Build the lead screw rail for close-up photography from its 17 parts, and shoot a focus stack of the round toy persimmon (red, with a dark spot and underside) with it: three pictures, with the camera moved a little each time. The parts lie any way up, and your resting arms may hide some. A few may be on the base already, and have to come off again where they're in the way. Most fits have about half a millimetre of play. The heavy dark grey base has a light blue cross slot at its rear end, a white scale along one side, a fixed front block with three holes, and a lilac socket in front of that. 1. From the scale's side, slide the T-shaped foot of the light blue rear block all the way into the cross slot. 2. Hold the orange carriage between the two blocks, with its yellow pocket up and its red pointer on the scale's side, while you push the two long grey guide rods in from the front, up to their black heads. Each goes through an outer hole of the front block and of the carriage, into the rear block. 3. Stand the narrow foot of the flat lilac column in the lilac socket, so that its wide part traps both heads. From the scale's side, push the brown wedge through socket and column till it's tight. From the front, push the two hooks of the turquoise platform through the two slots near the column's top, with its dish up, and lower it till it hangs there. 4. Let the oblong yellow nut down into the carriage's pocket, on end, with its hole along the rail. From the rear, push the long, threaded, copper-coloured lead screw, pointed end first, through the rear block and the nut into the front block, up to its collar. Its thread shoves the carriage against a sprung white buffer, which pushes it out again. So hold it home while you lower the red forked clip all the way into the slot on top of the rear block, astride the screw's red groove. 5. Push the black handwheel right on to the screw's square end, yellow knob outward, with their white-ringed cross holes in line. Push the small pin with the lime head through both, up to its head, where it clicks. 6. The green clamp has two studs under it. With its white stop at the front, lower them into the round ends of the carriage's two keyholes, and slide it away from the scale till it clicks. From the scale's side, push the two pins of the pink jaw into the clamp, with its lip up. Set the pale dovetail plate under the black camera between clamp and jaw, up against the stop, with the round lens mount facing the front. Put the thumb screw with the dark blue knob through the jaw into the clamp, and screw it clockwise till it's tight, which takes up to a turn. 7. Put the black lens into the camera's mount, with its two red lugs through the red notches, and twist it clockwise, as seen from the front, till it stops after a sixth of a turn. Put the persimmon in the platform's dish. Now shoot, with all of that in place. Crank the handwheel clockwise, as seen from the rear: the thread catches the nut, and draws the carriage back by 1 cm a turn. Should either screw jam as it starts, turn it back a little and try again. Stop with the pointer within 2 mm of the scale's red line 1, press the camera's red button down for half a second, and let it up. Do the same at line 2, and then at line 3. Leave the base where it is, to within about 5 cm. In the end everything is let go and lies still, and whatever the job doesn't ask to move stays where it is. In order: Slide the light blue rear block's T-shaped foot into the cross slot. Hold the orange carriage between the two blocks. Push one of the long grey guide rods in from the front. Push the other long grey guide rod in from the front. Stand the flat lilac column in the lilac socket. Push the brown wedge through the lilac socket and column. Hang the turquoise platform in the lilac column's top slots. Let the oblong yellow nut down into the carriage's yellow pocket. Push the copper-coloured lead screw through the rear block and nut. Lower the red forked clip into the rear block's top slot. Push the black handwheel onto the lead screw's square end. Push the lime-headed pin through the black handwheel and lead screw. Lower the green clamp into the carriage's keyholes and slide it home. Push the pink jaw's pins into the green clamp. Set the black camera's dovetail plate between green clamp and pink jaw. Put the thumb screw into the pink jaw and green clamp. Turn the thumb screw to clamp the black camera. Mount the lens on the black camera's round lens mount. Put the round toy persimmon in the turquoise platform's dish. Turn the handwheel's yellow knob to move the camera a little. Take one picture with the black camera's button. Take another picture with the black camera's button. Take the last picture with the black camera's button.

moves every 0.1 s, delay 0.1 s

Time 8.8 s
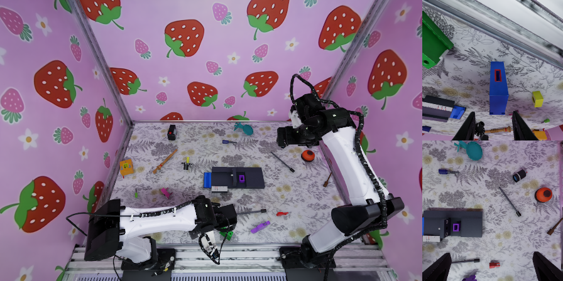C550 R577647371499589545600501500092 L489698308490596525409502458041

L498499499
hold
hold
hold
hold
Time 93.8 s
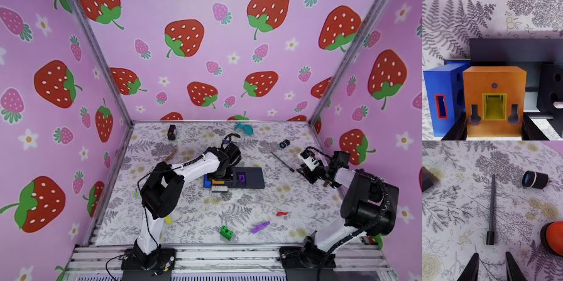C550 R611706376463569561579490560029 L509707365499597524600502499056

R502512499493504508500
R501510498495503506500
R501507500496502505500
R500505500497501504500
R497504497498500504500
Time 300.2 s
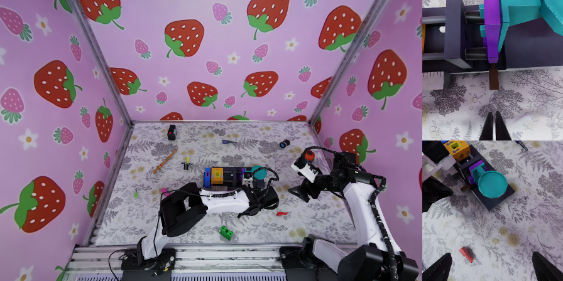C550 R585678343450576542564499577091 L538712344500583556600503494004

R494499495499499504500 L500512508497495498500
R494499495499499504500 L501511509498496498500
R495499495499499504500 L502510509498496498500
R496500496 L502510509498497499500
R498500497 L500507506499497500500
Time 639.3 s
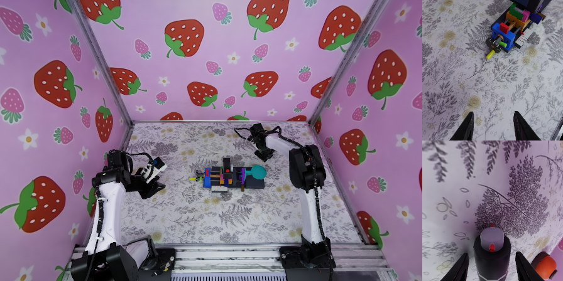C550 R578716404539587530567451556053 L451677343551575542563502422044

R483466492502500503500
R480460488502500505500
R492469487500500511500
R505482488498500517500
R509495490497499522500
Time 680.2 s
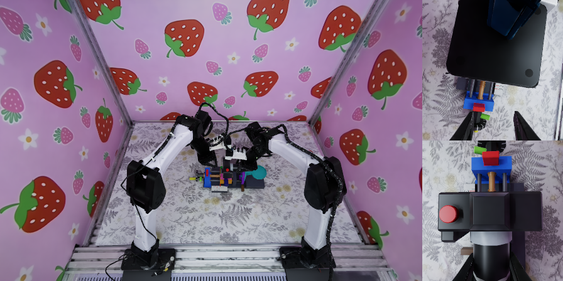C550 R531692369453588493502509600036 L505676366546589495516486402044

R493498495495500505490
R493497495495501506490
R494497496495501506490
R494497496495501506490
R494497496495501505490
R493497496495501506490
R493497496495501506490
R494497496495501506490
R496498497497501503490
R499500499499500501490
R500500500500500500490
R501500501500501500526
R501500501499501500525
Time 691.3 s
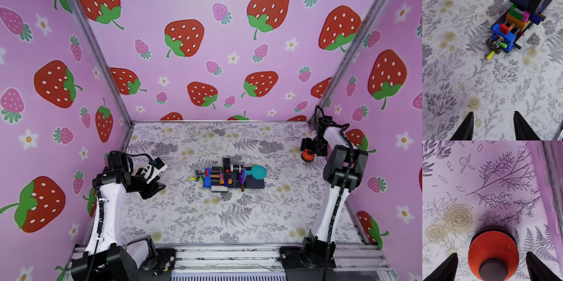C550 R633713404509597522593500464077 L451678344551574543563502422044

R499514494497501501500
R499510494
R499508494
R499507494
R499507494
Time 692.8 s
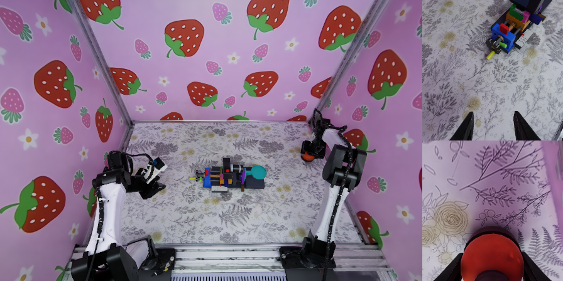C550 R632716402508598519593499464062 L451678344551574543563502422044

R500499500500500500460
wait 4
R500484501501500500490
R500468503502500500490
R489452503
R478438506504499499490
R466442502504498499490
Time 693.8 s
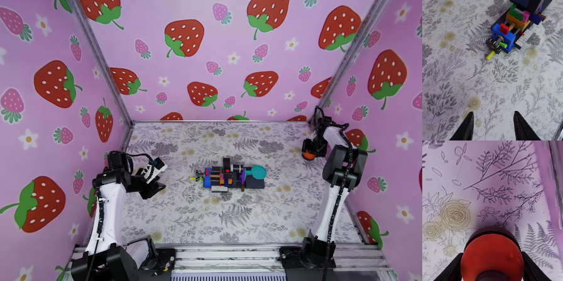C550 R632710403508598518593499463062 L451678344551574543563502422044

R457445497503498500490
R455450496503498500490
R457457493503500500490
R459462491503501500490
R460465490503501500490
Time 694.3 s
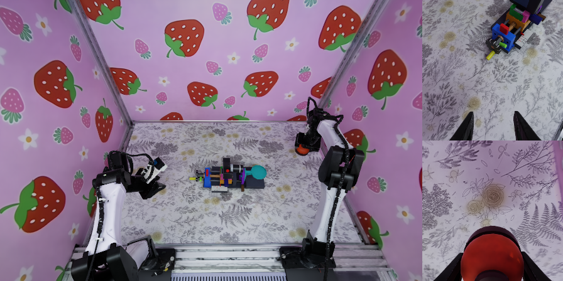C550 R616699401507598518594500465062 L451678344551574543563502422044

R458467487
R457469486
R459471485503501500490
R459472484504501500490
R459472483504501500490
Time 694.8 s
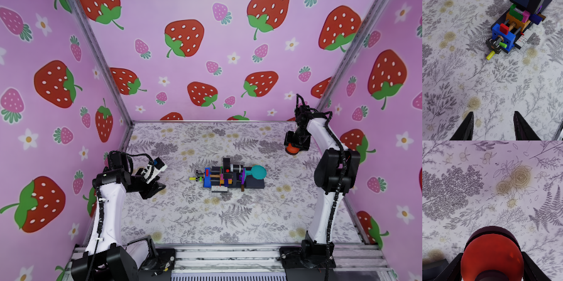C550 R599693397506598518594500466062 L451678344551574543563502422044

R461473483504502500490
R460474482504501501490
R461476479504502501490
R463477478504502501490
R462478477505502501490
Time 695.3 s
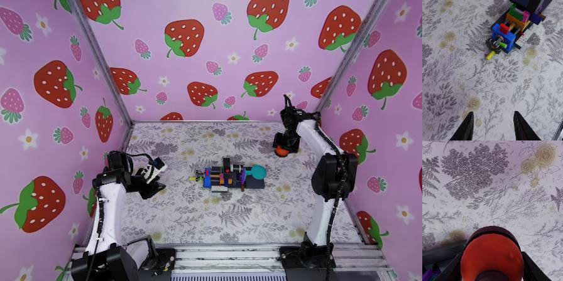C550 R582688389505598519594501466062 L451678344551574543563502422044

R462478477506501501490
R464479478506501501490
R465481478507501501490
R466483476507502501490
R468485475507502502490
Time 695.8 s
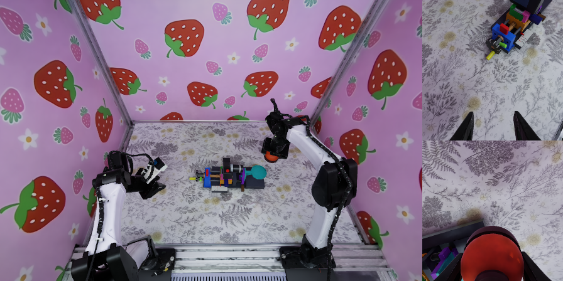C550 R569687380505598519594502467062 L451678344551574543563502422044

R470486476507502502490
R475487480507502502490
R480489483507502502490
R484489486506502502490
R487492490506502502490
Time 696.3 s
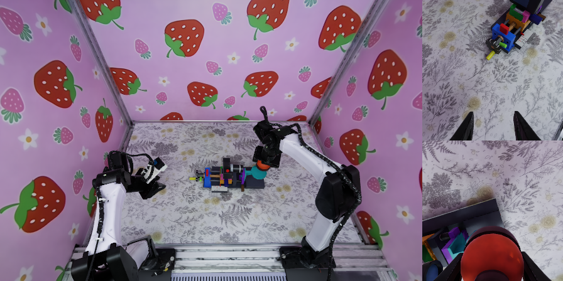C550 R559687370504598520594503467062 L451678344551574543563502422044

R490493493506501502490
R492494495506501501490
R493493496506500501490
R492492498507500502490
R493490499506500502490
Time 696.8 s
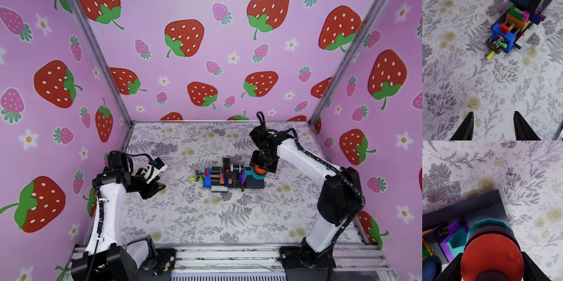C550 R556690367504598521594503465062 L451678344551574543563502422044

R497490501506500501490
R500491504505500501490
R500491503504500500490
R500490502504500501490
R499489502504500501490
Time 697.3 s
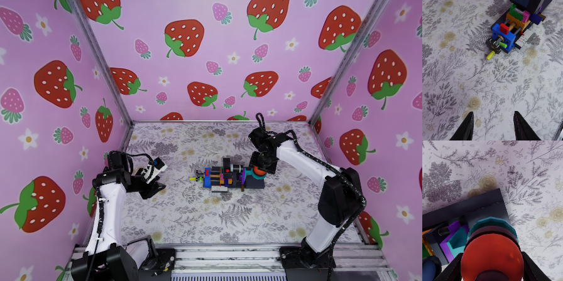C550 R556691366504598522594504465062 L451678344551574543563502422044

R499489502504500501490
R499489502504500501490
R499489502504499501490
R499490502504500500490
R500491502504500500490
R500494502
R499497501
hold
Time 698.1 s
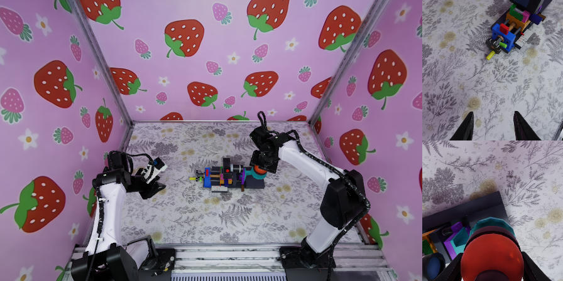C550 R556688367504597525593505465062 L451678344551574543563502422044

hold
hold
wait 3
R499503500
R500506500
R500509499
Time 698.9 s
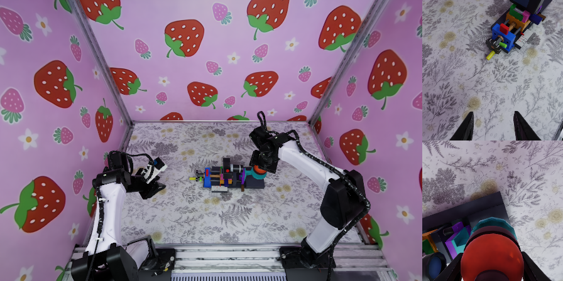C550 R556688367504596526593506465062 L451678344551574543563502422044

R500512498
R501511497499500499490
R500511498499499498490
R500512498
R501512498
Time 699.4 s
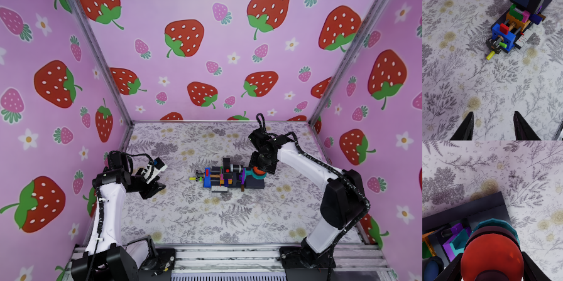C550 R555690367504596526594506465062 L451678344551574543563502422044

R502510498
R502507499
R501506499
R502506498
R502506498
R501506498
R501505498
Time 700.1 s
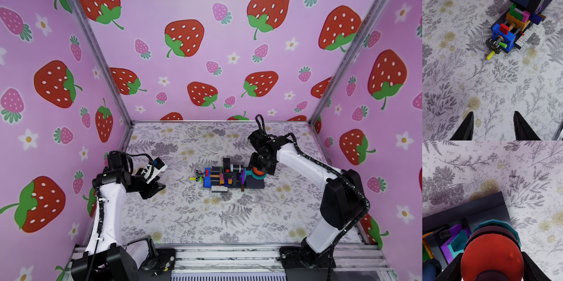C550 R556692367504596526594505465062 L451678344551574543563502422044

R501504499
R501504499
R501504499
R501504499
R500502500
hold
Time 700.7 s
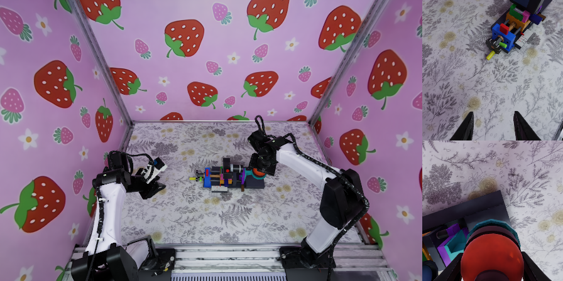C550 R556693366505597525594504465062 L451678344551574543563502422044

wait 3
R499501500
R498503500499500501490
R499504500
R499504500500500500490
R499503500
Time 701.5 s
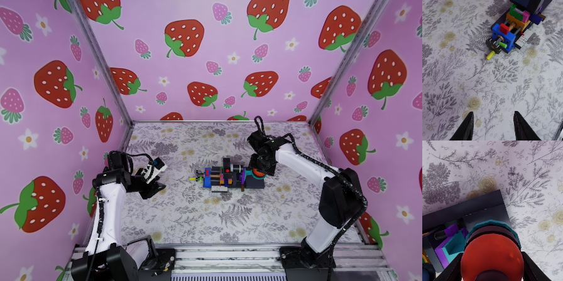C550 R556694366505597525594503465062 L451678344551574543563502422044

R500503500
R500504500
R500504500
R499503500
R499502500
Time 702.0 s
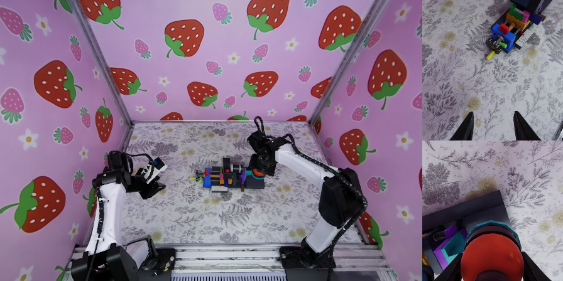C550 R556694367506597525594503465062 L451678344551574543563502422044

R499500500
R499498500
R499499500
R499500500
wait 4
R499500500501500501525
R499500500501500501525
R499500500501500501522
hold
R499498499
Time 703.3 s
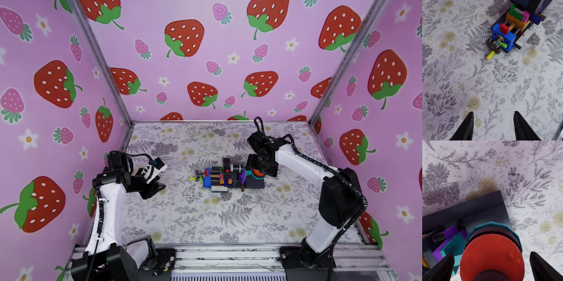C550 R556695367506597525594504465085 L451678344551574543563502422044

R500498499
R500498498
R500498499
R499498499
R499497500
R499497500
R499497500
R499498500
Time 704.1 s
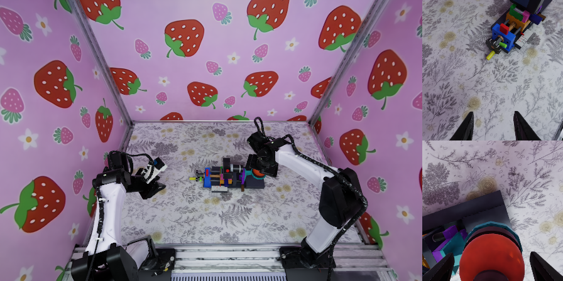C550 R556694367505597525594504465085 L451678344551574543563502422044

hold
hold
hold
R499489498 L505503512500509500490
R498478497501500501500 L510506524501517501490
R497467494 L514512534501523501494
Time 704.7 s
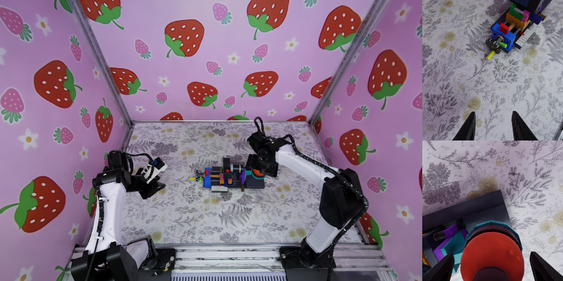C550 R556693366505597525594504466085 L451678346552575540559502420035

R497460493 L518518536502526500500
R486463493499502503500 L519519532505526499500
R476470492496504505500 L520518530507525498500
R474480493494504505500 L518515525506521497500
R469492493491506505500 L520519523505520496500
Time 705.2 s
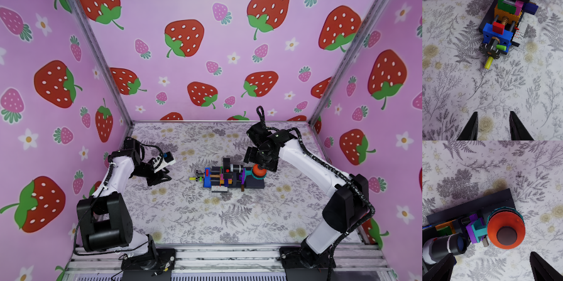C550 R548676365498595530593513466085 L457688358561576521534499406035

R467500493490507505500 L522522522505520496500
R466501495490507505500 L523524520504519496500
R463501494491508506460 L525527518504519495500
R461501494491508506460 L526529516504518495500
R463503493491508506460 L526528514504516495500
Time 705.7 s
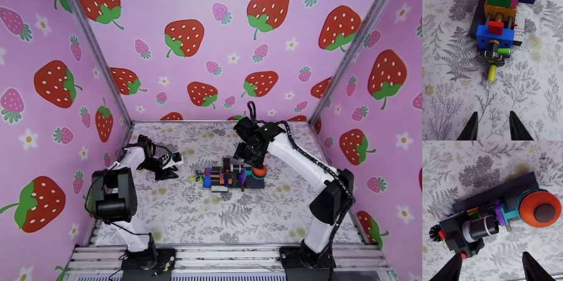C550 R533673364490597524590519460047 L464699366567574509512501401035

R464508492491508505460 L525527508502513495500
R469512492491508504469 L522523503501509495500
R472513493492507503490 L519519501500506496500
R479513495493506502500 L516515499499504496500
R485516497494505501500 L511510498498503497500
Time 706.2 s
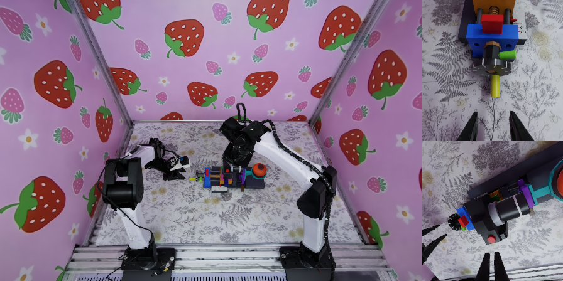C550 R520673361484597518585523453005 L470707368568573504502503400035

R490518499495504500500 L507507496498502497500
R491519500496503499500 L505505495497501497500
R491521501496502499500 L505504496498501497500
R492523501496502499500 L505504495498501497500
R493524501496502498500 L504503495498501497500
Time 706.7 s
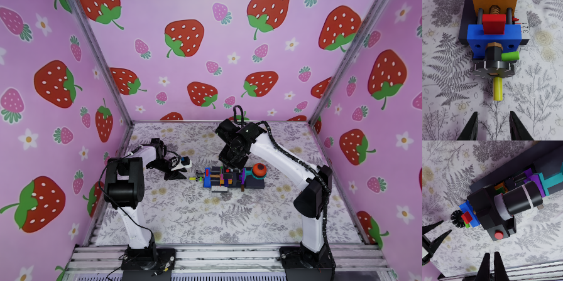C550 R517675360482597516583524450005 L470708369569573504501504400035

R495522501497501498500 L504503495497501497500
R496516502498501498500 L504503494497501497500
R499512503499501497500 L505503494497502497500
R500510504499501497500 L505503494497502497500
R500510504499501497500 L505503494497501497500
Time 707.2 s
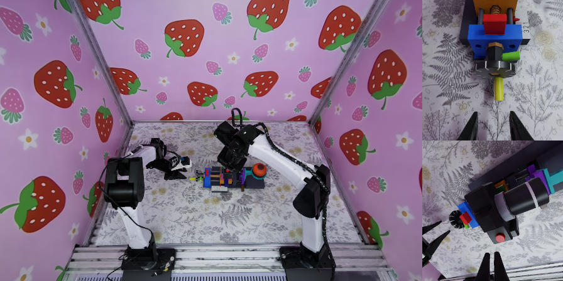C550 R516677360482597516583523449005 L470708369569573504501505400035

R500510504499501497500 L504503494497501497500
R500510504499501497500 L504504494497501498500
R500510504499501497500 L503504495497501498500
R500510504499501497500 L502504495
R500509504 L502503496
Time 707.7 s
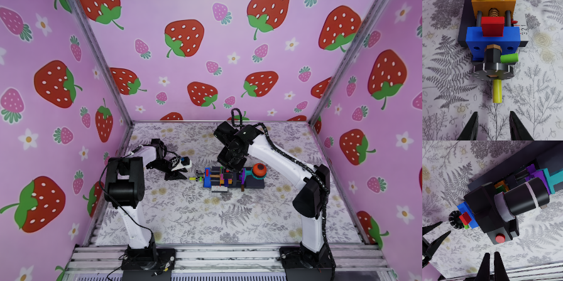C550 R516678360483597515583522449005 L471708368570571502500503400035

R501505503 L501501498
R501501502
R501498501
hold
hold
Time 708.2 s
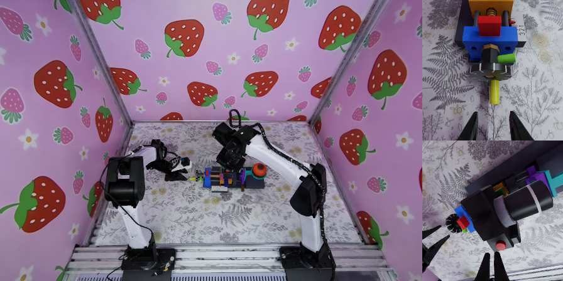C550 R516679361485598515583521448005 L471709368571571502500502400035

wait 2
L502502500500500500495
L504504500500500500495
L505505500
L505506501
L506507503499499500500
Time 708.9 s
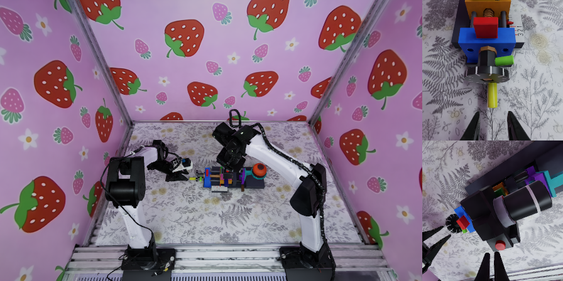C550 R516679361485598515583520448005 L473710367571571501499502400030

L504506503
L505506503
L505506504
L504505504
L505506503
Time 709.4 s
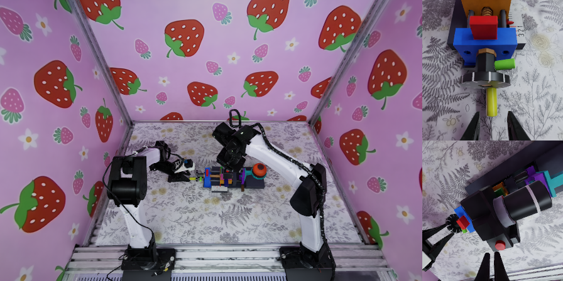C550 R516679361485598515583520448005 L475712367571571500498501400030

L505507503
L504506503
L504506504
L505506504
L504506504
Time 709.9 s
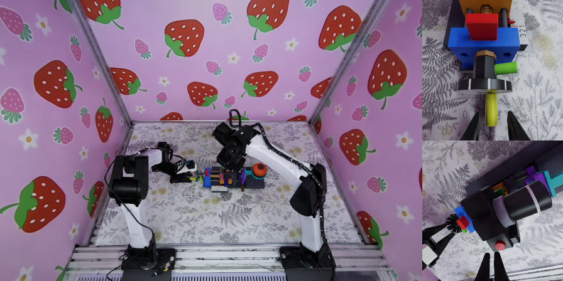C550 R516679361485598515583520448005 L477714367571571500498501400030

L505507503
L505507504
L504506504
L503504504
L501502504
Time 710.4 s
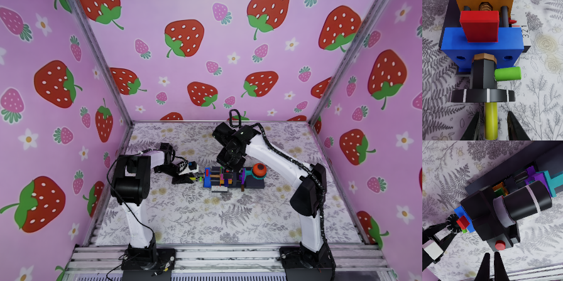C550 R516679361485598515583520448005 L479716366571571499498501400030

L500501503
L500501503
L500501503
L500500503
L500500502
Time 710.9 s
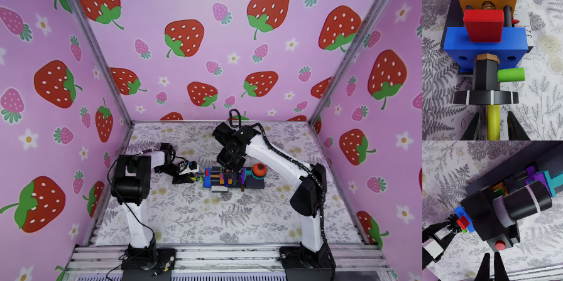C550 R516679361485598515583520448005 L479716367571571501500501400030

hold
hold
hold
L499501500501501500470
L499501500501501500470
